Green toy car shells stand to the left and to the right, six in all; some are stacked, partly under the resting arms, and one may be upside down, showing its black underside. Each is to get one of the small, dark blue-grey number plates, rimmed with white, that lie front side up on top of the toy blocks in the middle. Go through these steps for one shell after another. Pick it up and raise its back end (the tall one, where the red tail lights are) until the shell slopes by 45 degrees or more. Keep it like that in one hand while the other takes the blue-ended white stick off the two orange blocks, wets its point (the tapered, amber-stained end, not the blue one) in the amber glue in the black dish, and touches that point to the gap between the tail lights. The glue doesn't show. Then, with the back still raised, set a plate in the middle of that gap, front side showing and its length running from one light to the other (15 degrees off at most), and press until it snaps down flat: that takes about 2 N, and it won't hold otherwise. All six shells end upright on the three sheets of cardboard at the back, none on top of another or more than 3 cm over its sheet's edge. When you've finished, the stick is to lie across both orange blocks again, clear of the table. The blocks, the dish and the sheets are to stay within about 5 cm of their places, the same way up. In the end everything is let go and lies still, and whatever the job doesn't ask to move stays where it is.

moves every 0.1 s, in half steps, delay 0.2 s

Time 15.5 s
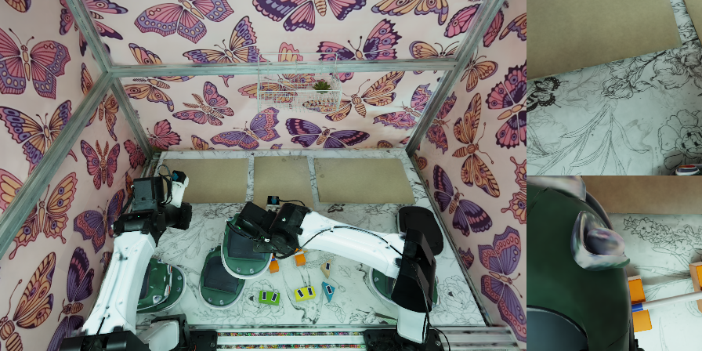C551 R505682339489592537599511503025 L442670360515576563597500477025

R518462529525470529490
R533472523522468526490
R541468524529466525490
R537464525536464530490
R522468519535466526490
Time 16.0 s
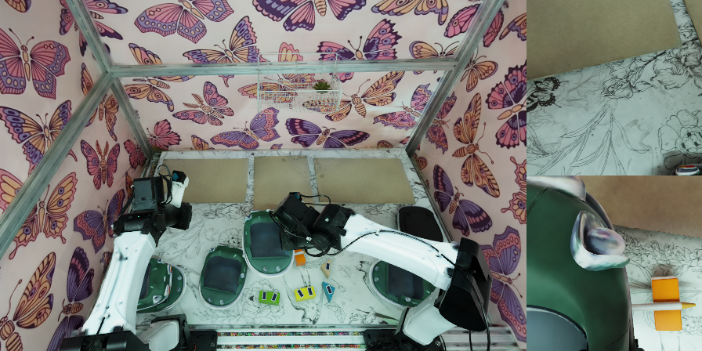C551 R519679342476589540597518518025 L442670360515576563597500477025

R524472515539464525490
R522474516545464526490
R515478513540470522490
R514478515541468517490 L525510506500512500500
R509480518542464516490 L551522511498522501500
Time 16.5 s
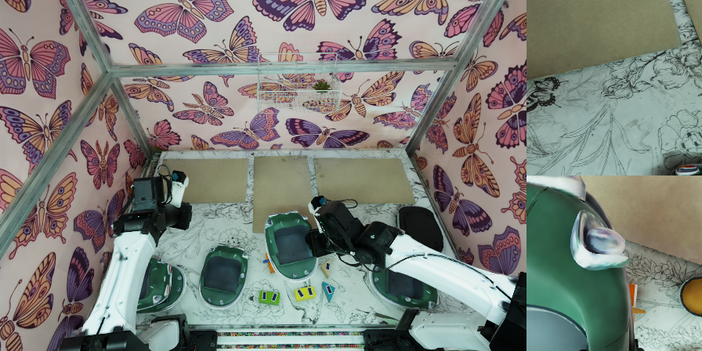C551 R537682340463579549591520537025 L442670360515576563597500477025

R509496518532458508490 L574532511498534501500
R506502521522458499490 L587538514500540500500
R484494522516460498490 L571532514500534500500
R482500519510458497490 L573530510503536500500
R487508515505456496490 L579528508504538499500
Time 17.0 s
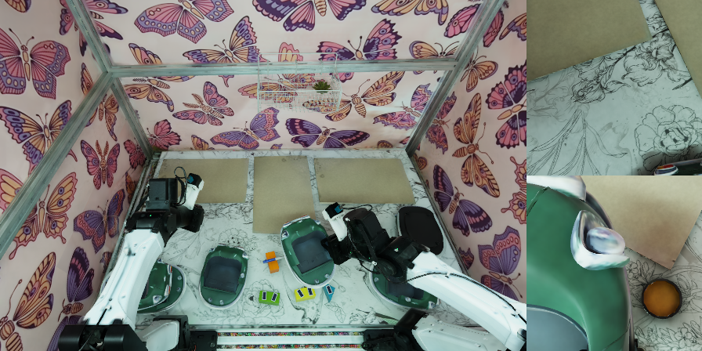C551 R544685341457575550585513552025 L452675360524577559593499464025

R492510516500460497490 L579530505504538499500
R494508509499456498490 L583532500503540498500
R494502509498452501490 L583532497504542499500
R493496510498454504490 L581530494504540499500
R495498506497452510490 L583532487504542499500
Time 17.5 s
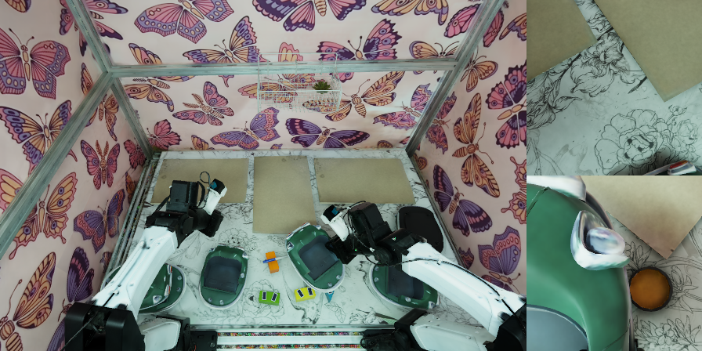C551 R549692342456581538574509566025 L466681359536578552583498444025

R496498501497450512490 L583532484503542498500
R497498500497452515490 L581532481503540498500
R497494500497452522490 L580532476503540498500
R497488500499452528490 L580532469505540496500
R497486500500454533490 L577532469505540496500
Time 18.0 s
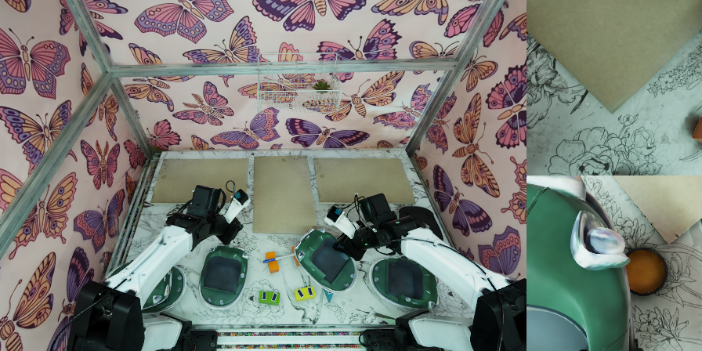C551 R555695342451584522558512581025 L483688355549578540566498425025

R494480499504456538490 L576532464505540496500
R494474499506458544490 L575532460505542496500
R496470501507462545490 L573532457504540495500
R498464504512468549490 L572532452504542495500
R498460507515472552490 L569534449502542496500
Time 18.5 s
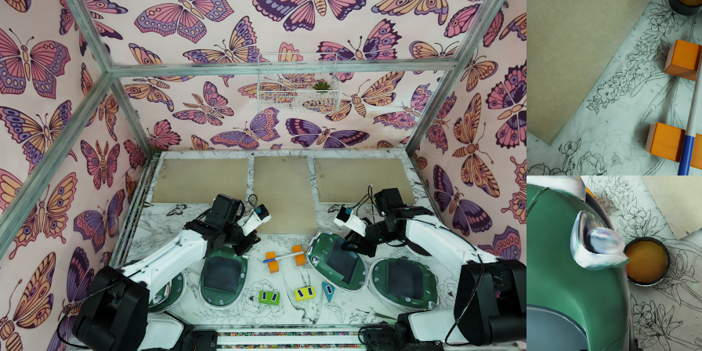C551 R560696343439579512541518589025 L495694348557577529548498412025

R496458505515476552490 L567532449502540496500
R504452512520482555490 L546520465502530496500
R512444519526486561490 L527512482502518496500
R518440524529494561490 L514504495502510496500
R517440525529498558490 L510504497502508496500
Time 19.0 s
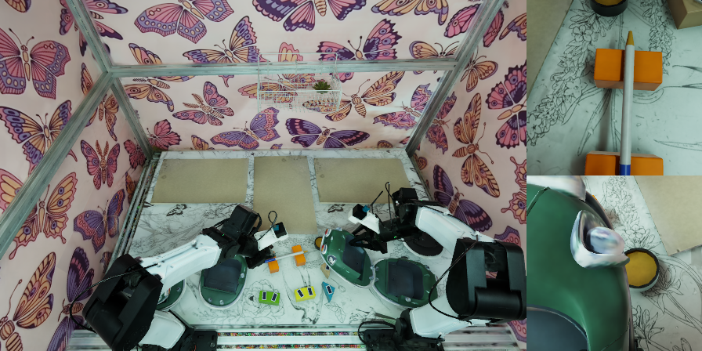C551 R566693346424565510527516595025 L506700339562577517529497404025

R509442521526500553490 L506506495500506497500
R505448519521504547490 L506506495499506498500
R503452518517506542490 L505506496
R502456516514508537490 L503504498
R502460516508508534490
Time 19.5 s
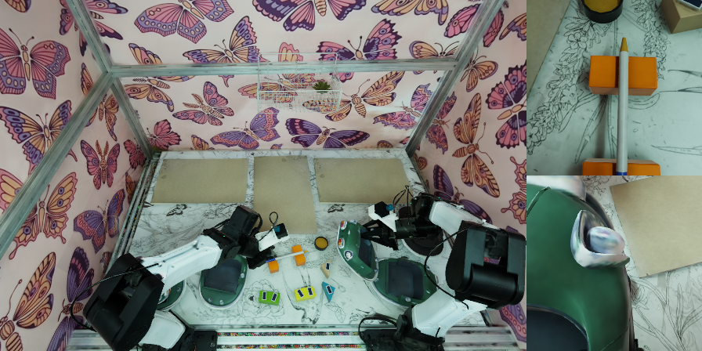C551 R573689350413546518523505597025 L507700338564576516527498404025

R502464516507508532490
R503464518504508532490
R505466516504508532490
R502468516503508530490
R499470511499508528490
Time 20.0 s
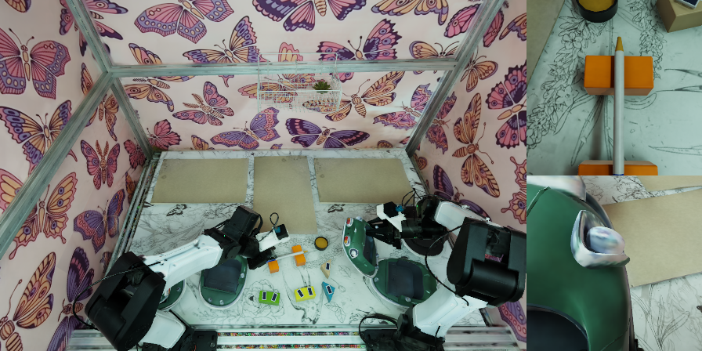C551 R575686351411538524525498597025 L507700338564575515525497403025

R494472509497506525490
R493474508494506525490
R493476508493506523490
R493478508493508523490
R493480508494506522490
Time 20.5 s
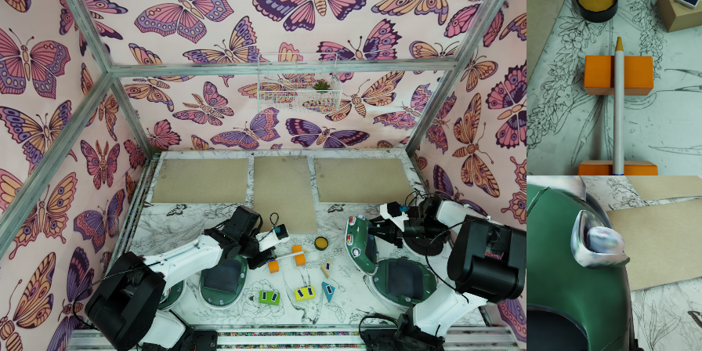C551 R576685352410535525525496597025 L507700338564575515525497403025

R496480508498506517490
R498484507497504512490
R500490503500504507490
R500494503
hold
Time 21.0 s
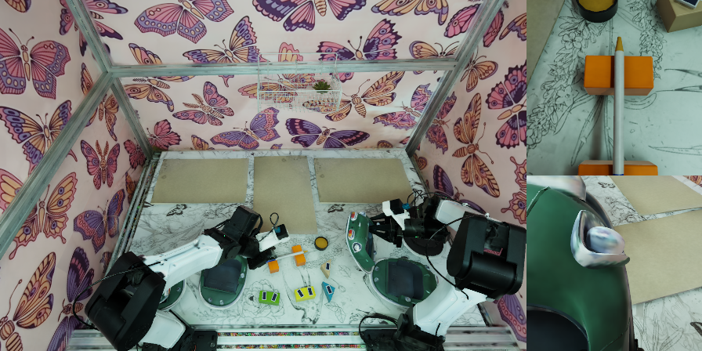C551 R576682353407527526527501596025 L507700338564575515525497403025

hold
R499504498
R499504498
R500504497
R500504497
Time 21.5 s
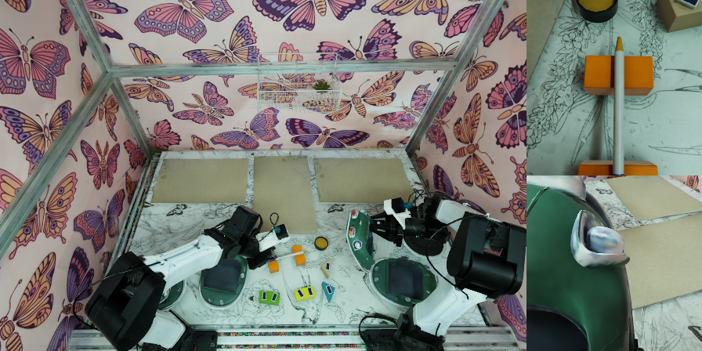C551 R576682353407526527529501596025 L507700338564575515525497403025

R499504496
hold
hold
hold
hold
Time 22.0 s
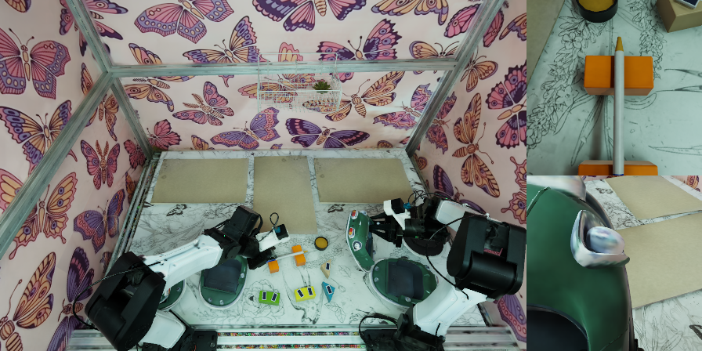C551 R576682353407526527529502596025 L507700338564575515525497403025

L512514503
L526528505503502500500
L536538508
L536540510502502499500
L531530514
L521516514
L521512511
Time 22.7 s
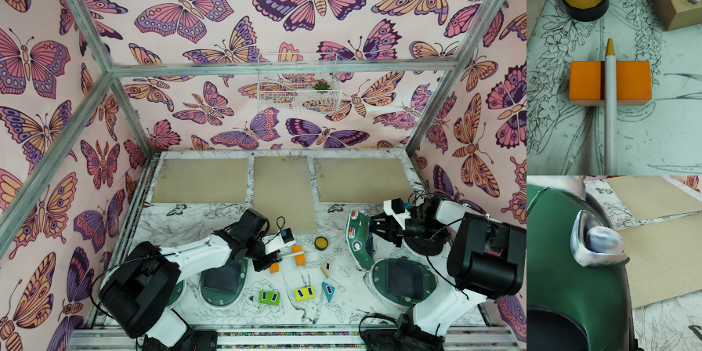C551 R576682353407526527529501596025 L512707338563576512523496403025

L519510511
L519516511
L517516509
L517514509
L517514509
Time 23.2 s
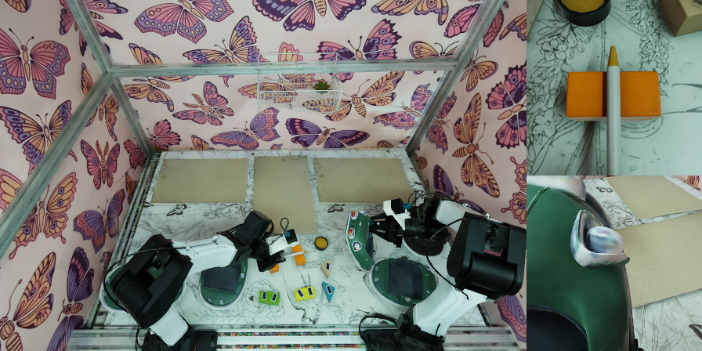C551 R576682353407526527528501596025 L514709339564576513523497403025

L514512509
L509508506
L506504505
L505502504
L504504505
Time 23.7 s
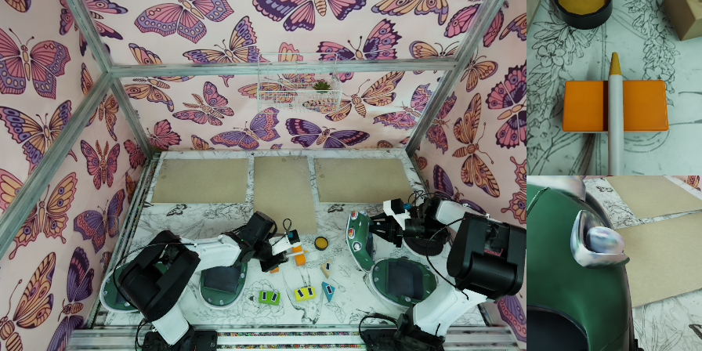C551 R576682353407526527528501596025 L516711340564575513523497403025

L504504502
L502504503
hold
hold
hold
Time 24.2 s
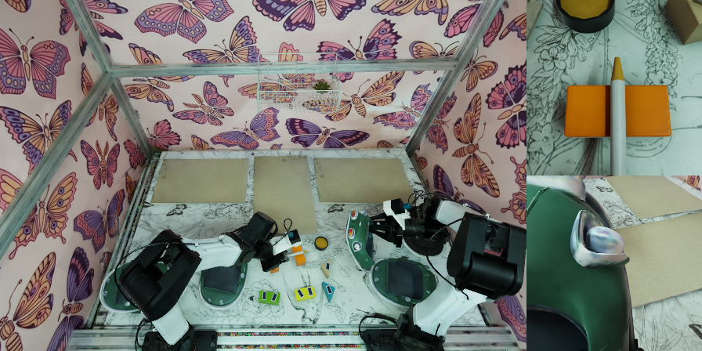C551 R576682353407526527528501596025 L517712340564575514523498403025

hold
hold
L499500498500500500476
L499500498500500500476
L499500498500500500491
L499500498500500500494
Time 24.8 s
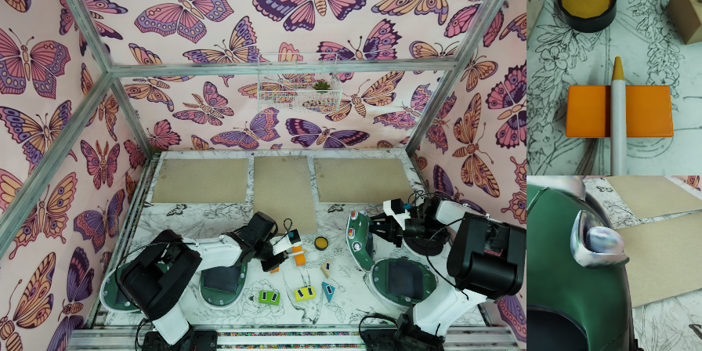C551 R576682353407526527528501596025 L517712340564575514524498403008

L499500498500500500494
L499500498500500500494
L503480498498498504494
L506462498496494511494
L516454498490486520494
L518454497488480530494
L516466498482474539494
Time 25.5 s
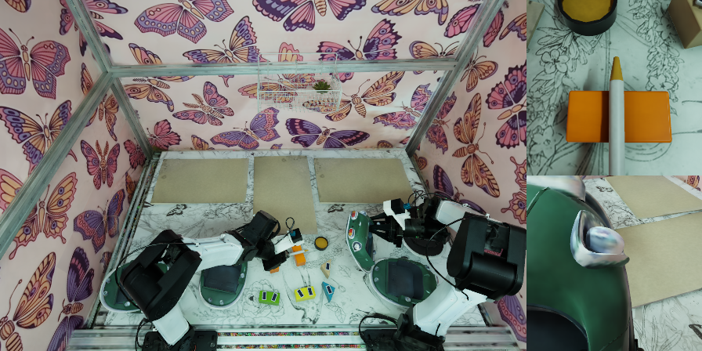C551 R576682353407526527528501596025 L519710341562577514525498403007

L509486498475468547494
L504508502470464553494
L497524500468464557494
L493524498469464559494
L492516499469464559494
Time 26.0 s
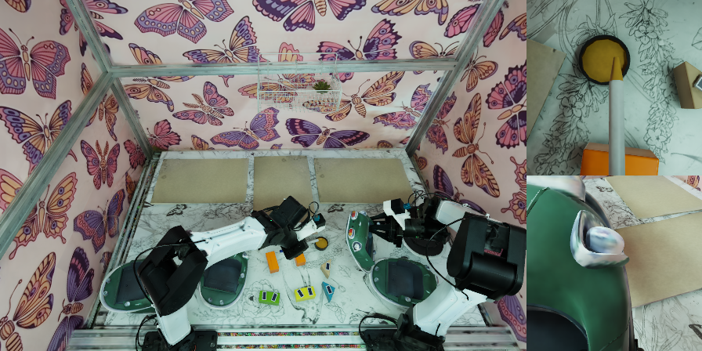C551 R576682353407526527528501596025 L530700344546587516538497408007

L488514497471466555494
L482516493473468553494
L467530483477476545494
L460538478482484536494
L455538474486490528494
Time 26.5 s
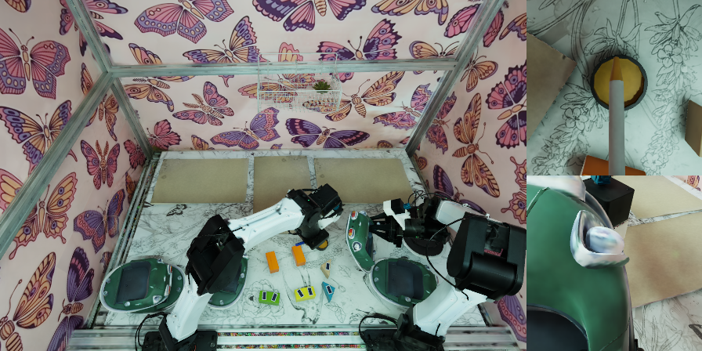C551 R576682353407526527528501596025 L538700349522597510555496417007

L464532482490494520494
L473530488494496515494
L477532490494498512494
L479538489494498512494
L479540489494498512494
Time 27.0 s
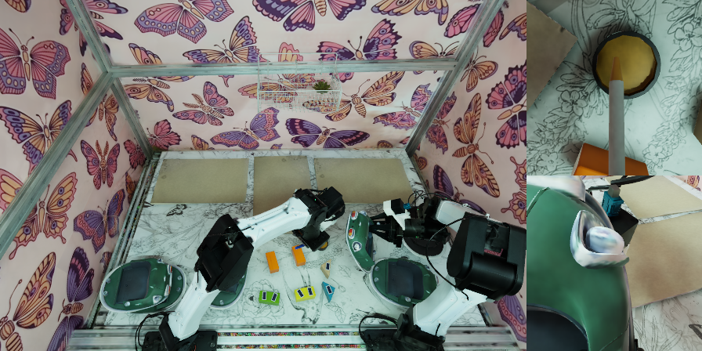C551 R576682353407526527528501596025 L535703347513599506560497420007

L479534489494500512494
L479528489496500511494
L480522490496500511494
L479522489496500511494
L480518490496500511494
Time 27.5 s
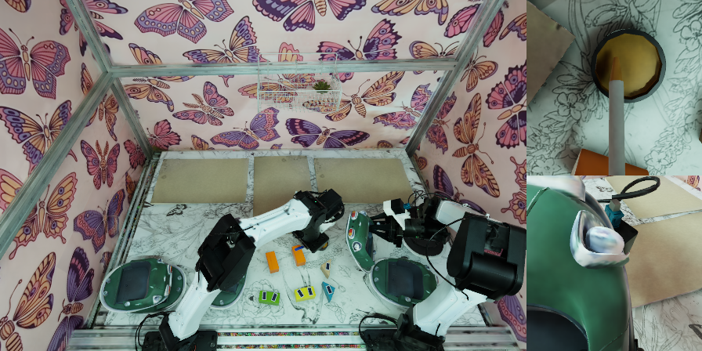C551 R576682353407526527528501596025 L535706347512599506560497420007

L480518490496500511494
L480516490494500509494
L483514491496500508494
L490510493496500505494
L491506494
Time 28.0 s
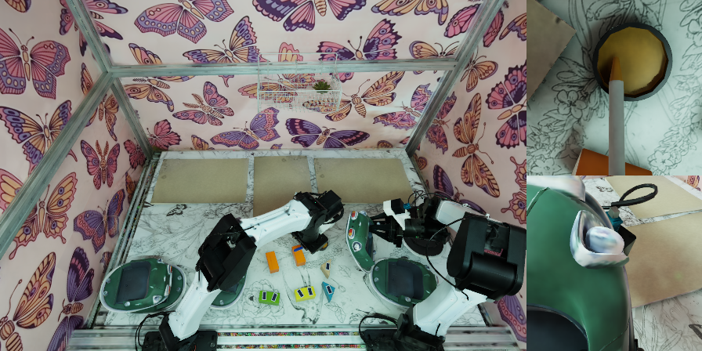C551 R576682353407526527528501596025 L534707347510599506560498420007

L491506494
L491506494
L492506496
L492506496
L492506496
L492506496
L494506495
L494506495
L494506495
L492478493497498502494
L494450492497496502494
L497424480496484498494
L506400475497472490494
L522408486504474482494
L532388483507468472494
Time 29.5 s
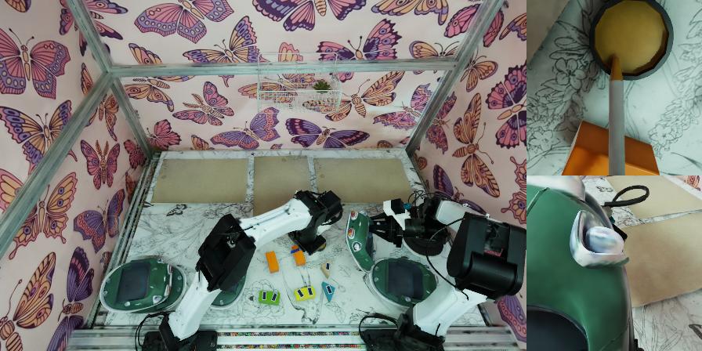C551 R576682353407526527528501596025 L530705343504600501563498422007

L538368481508460464494
L541372488509466463494
L539364482508462461494
L537364476505458461494
L537380482506464462494
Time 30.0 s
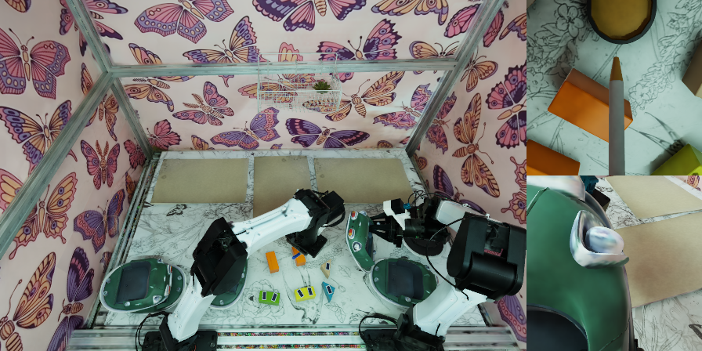C551 R576682353407526527528501596025 L529695337504600499578496437007

L535372476505462461494
L532366473503458458494
L531380478504464462494
R476502495500490500490 L528374474502462460494
R453504488500480500490 L523370467500458460494
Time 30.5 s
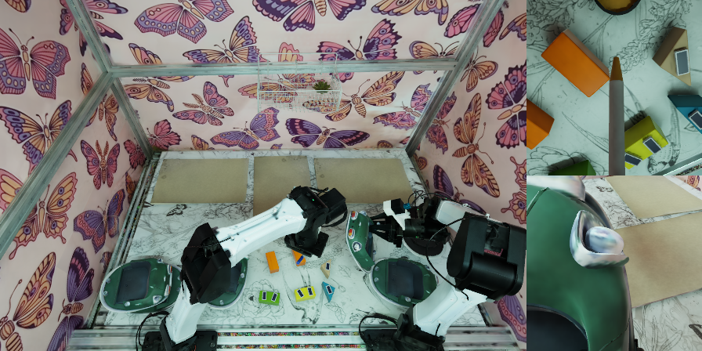C551 R576682353407526527528501596025 L529685330510599498589490455007

R456504488500482500490 L523384475501466462494
R444506483500478500490 L520374470500462460494
R441508479499476498490 L515372463497458460494
R452508484500480500490 L517386472499466463494
R450510481500478500490 L514382469498466461494
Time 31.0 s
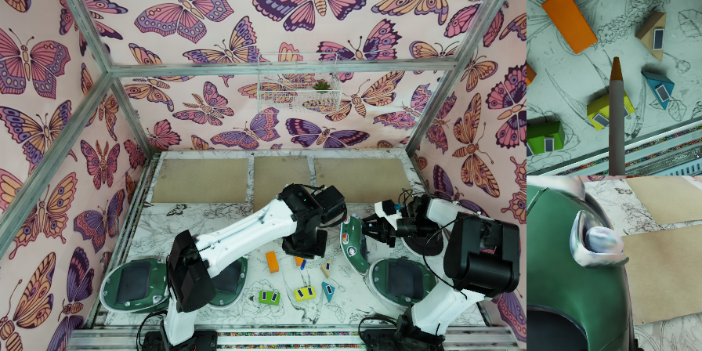C551 R567682350405526516517501599025 L527674323518598497596482479007

R457512483500482500490 L512388470499468463494
R455512481499482498490 L511390471498468464494
R463512485499484498490 L513400477500476464494
R470512488500486500490 L519412488503484468494
R476512491500488500490 L522426496507490470494
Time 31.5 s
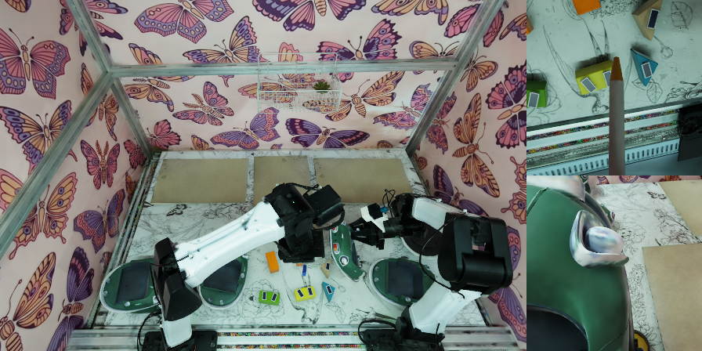C551 R558683345403526503503501600025 L525665316524597495597476498007

R474512489500488500490 L526432501508496471494
R477512490499490498490 L525434503510498470494
R480512493499492498490 L525434503510500470494
R480512493499492498490 L525434503510500470494
R480512493499492498490 L522440503509500473494
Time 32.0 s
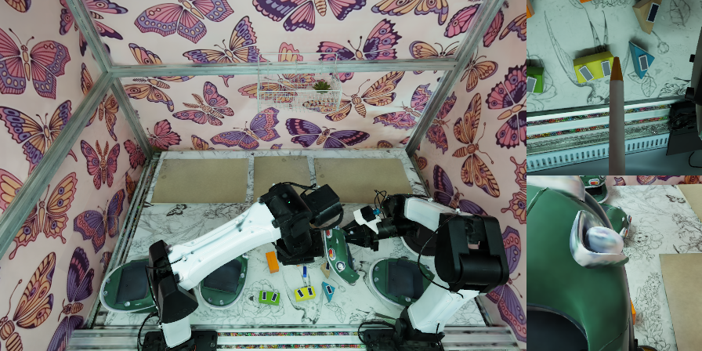C551 R554683343403526497497500600025 L525663315525597495597475503007

R482512493499492498490 L518456504507500480494
R488510497 L512480503504500489494
R492510499 L510500503
R496510501 L507508502
R496510501 L503508500
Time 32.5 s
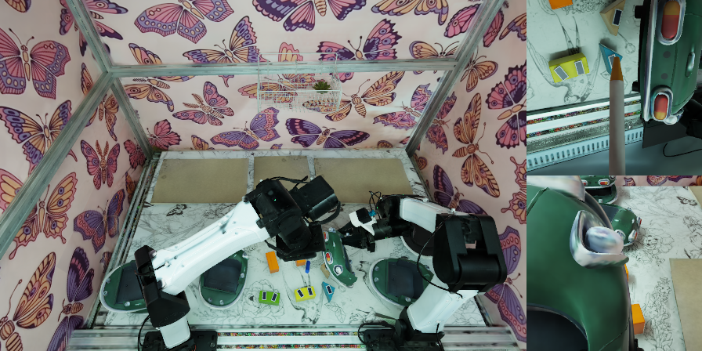C551 R551683342404526494493500600025 L527654316537593500593463502007

R496510501 L501508502
R496510501 L500510500
R496510501 L498510501
R498510501 L498510501
R498508501 L498508501
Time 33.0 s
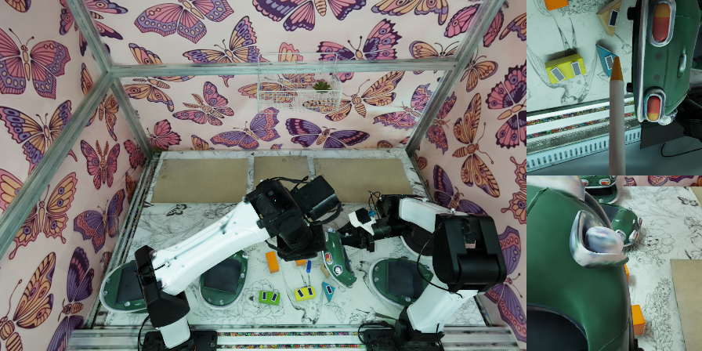C551 R551683342404526493493500600025 L528654316537593500593463501007

R500506500 L498508501
L498508501
L500508500
L500506500
L498504501
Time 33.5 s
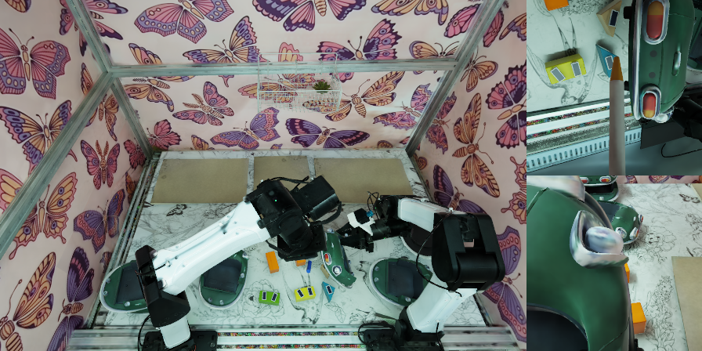C551 R551685342404527493493501600025 L528655316537593500593463502007

hold
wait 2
L516490491496500501494
L529484482493502500494
L531480484493502500494
L525484481493502498494
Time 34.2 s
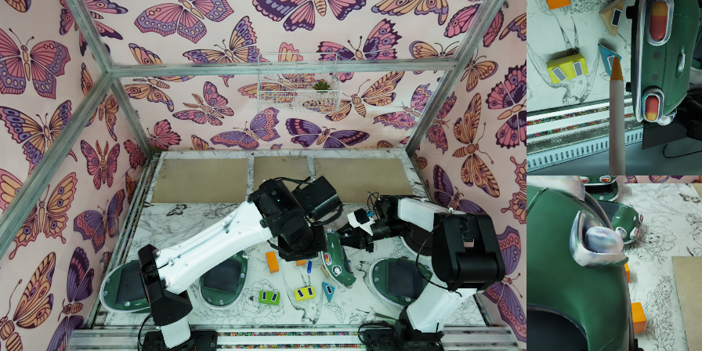C551 R551685342404527493493501600025 L529655316536593499593464502007

L518490481494500499494
L516500485
L517506489
L514508495
L510506500
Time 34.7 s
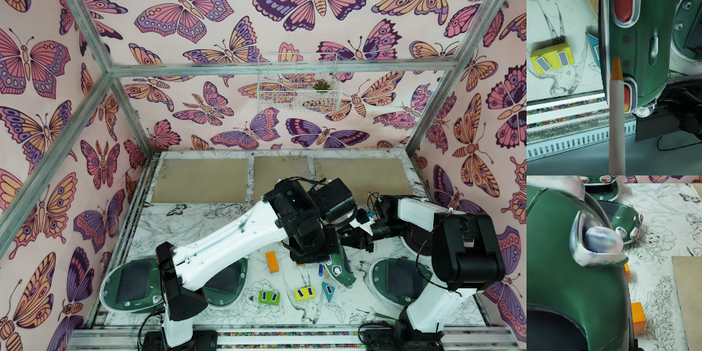C551 R551685342404527493493501600025 L534655313535594495594465501007

L512508499
L513508500
L514510499
R500496500 L514506499
R498490501 L514502499
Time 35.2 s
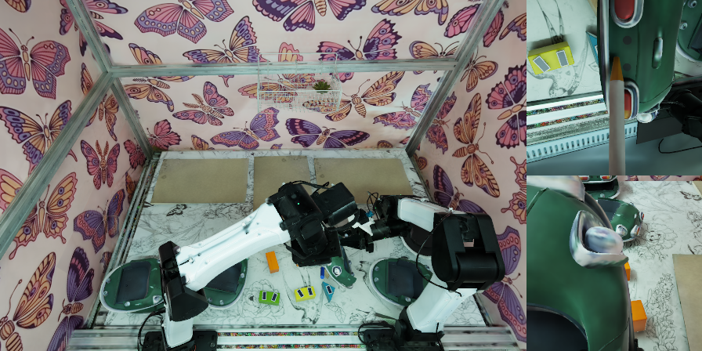C551 R551685342404528492492501600025 L535658313534594494594466502007

R498488501499502506490 L513498500502500493494
R497486502498502507490 L513496500502500493494
R497486502498502507490 L513494500502500493494
R497486502498502507490 L511494501502500493494
R497486502498502507490 L513492500502500493494
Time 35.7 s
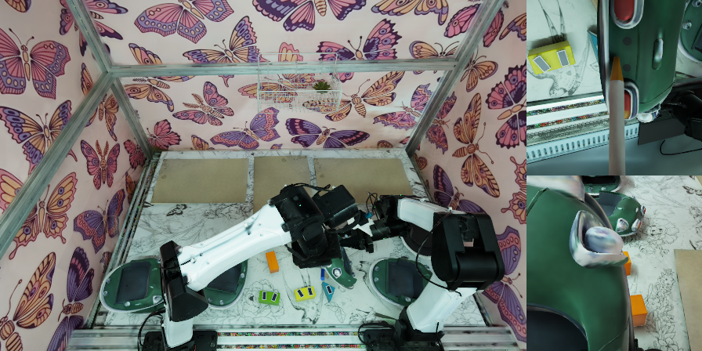C551 R551686342405530492491500600025 L535660312533594494594467503007

R497486502498502507490 L511492501502500493494
R497486502498502507490 L511494501502500493494
R497486502498502507490 L511494501502500493494
R498488504498502507490 L511496504
R498490504 L510498503
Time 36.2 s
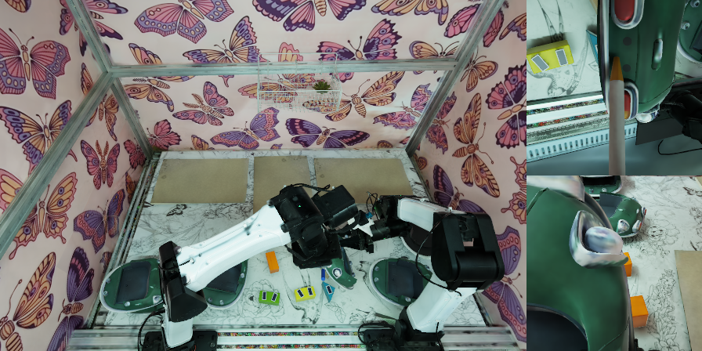C551 R551686341405529492491500600025 L535659312534594494594466504007

R498492504 L510500503
R498492501 L508500501
R497494500 L508500501
R497494500 L507500500
R497494500 L507502500
R497494500 L507502500
R499496498 L507502500
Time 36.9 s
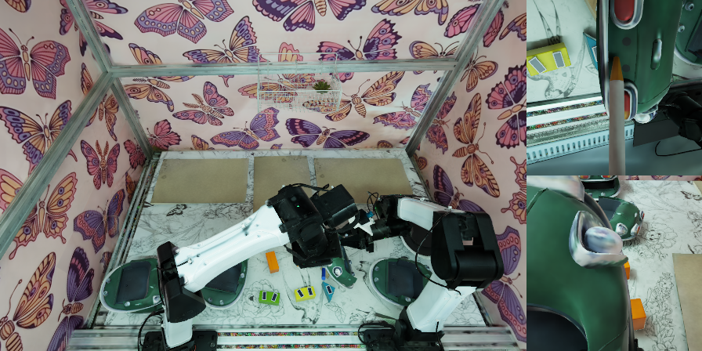C551 R551686342404528492492500600025 L535658313535593495594465504007

L507504500
L507504500
L507504500
L503482513512496493494
L499458528526490488494
L483442541539484485494
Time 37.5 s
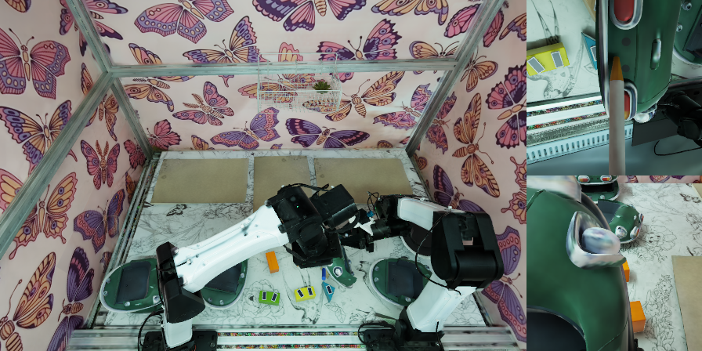C551 R551685342404526492492500600025 L536658312536593496593464503007

R502508499502498493490 L464436548546478485494
R506520501507496487490 L425458550545476493494
R508528501514494482490 L399472549546476498494
R508530501515494483490 L412478543536482500494
R510528500514494482490 L432498540534498502494
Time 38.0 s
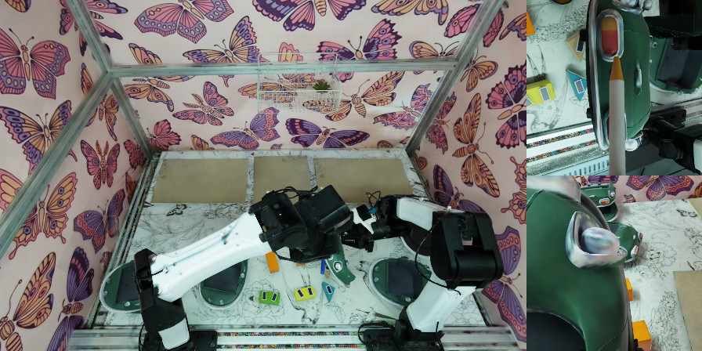C551 R550681342402519493495507600025 L534652317545588517589454500007

R509528498512494483490 L451520545534514504494
R508524497508494484490 L456548544533528510494
R506520495504496489490 L464548542534536509494
R505514496502498493490 L474540538535544506494
R503508498 L480538533534548504494
